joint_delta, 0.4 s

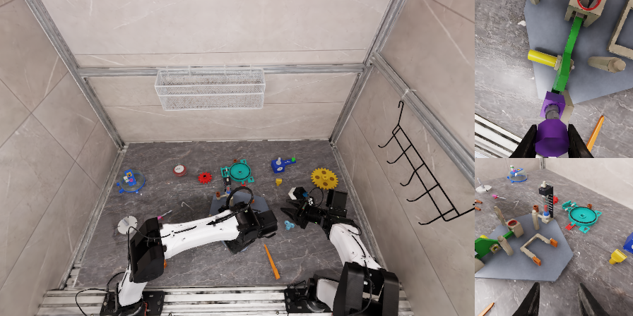R joints -15 69 30 -12 -58 -47, 286 -234 136, 54 73 -41, 81 -59 1, 39. L joints -69 119 102 -76 -11 -104, 170 -49 101, 17 12 -98, 56 -83 0, 28. Camera -104 -50 896, 64 0 -77, -2 -100 -1

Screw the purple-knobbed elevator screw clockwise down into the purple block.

R500500500500500500501 L499505507493498499492
